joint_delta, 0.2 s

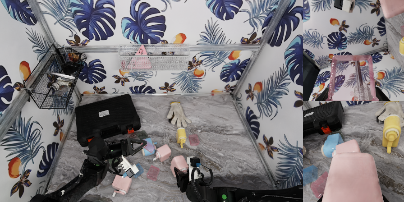R joints 80 55 18 -2 49 47, 168 -85 122, 83 37 -41, 29 -92 -26, 54. L joints -17 67 21 52 62 106, 231 84 243, 20 -98 4, 36 4 -93, 54. Camera -96 56 872, 67 -1 -74, -2 -100 0

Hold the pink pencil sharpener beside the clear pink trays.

R419421480578312447459 L500500500501502498459
